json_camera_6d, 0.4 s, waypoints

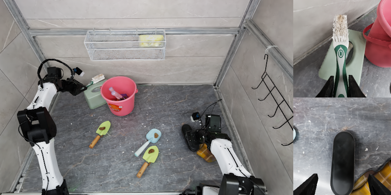R 251 196 879, -14 13 98, 97 -20 17, 77. L -380 -61 1014, 51 -1 86, 75 48 -45, 23. Camera 888, -1 -65 -76
{"right": {"position": [0.251, 0.196, 0.879], "rotation": [-0.214, -0.972, 0.098, 0.966, -0.196, 0.168], "gripper": 0.077}, "left": {"position": [-0.380, -0.061, 1.014], "rotation": [0.410, -0.876, -0.256, 0.754, 0.483, -0.446], "gripper": 0.023}}

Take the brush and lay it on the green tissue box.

{"right": {"position": [0.251, 0.196, 0.879], "rotation": [-0.214, -0.972, 0.098, 0.966, -0.196, 0.168], "gripper": 0.078}, "left": {"position": [-0.363, -0.061, 1.027], "rotation": [0.424, -0.844, -0.327, 0.694, 0.535, -0.481], "gripper": 0.000}}
